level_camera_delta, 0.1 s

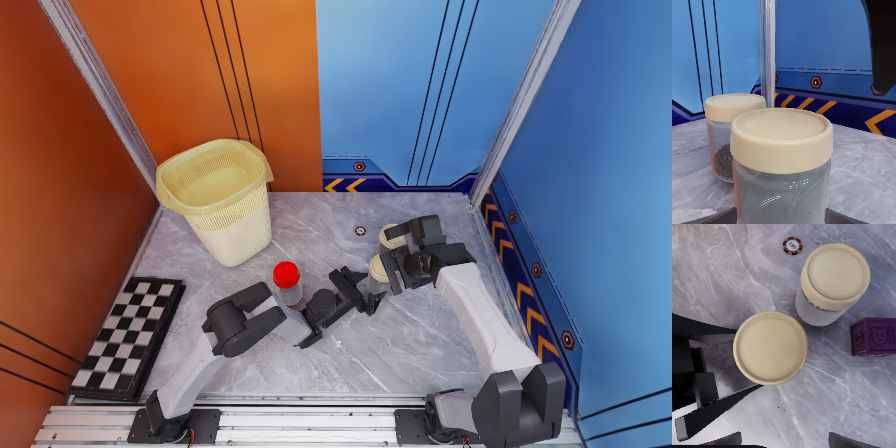R 181 731 414, -17 86 48, 93 -3 38, 74. L 112 838 470, 79 -6 62, 62 0 -79, 72. Camera 881, 0 77 64, 100 0 0

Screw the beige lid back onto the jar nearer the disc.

R508500511499465501499 L503507493498502502489
